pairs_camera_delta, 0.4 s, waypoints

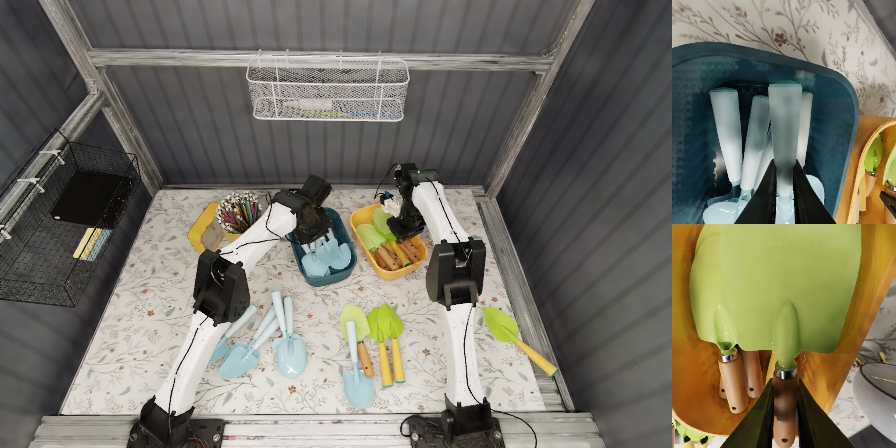R 195 42 1014, -1 58 81, 87 -39 30, 23. L -49 28 1030, 20 29 94, 86 -51 -3, 18. Camera 893, 0 -62 -79

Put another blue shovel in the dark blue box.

R: position x=+2 y=+8 z=+10 rotation rx=-1.5 ry=-0.1 rz=+0.0 grip=-23 | L: position x=+6 y=+6 z=+7 rotation rx=-0.7 ry=+1.8 rz=+0.8 grip=-18
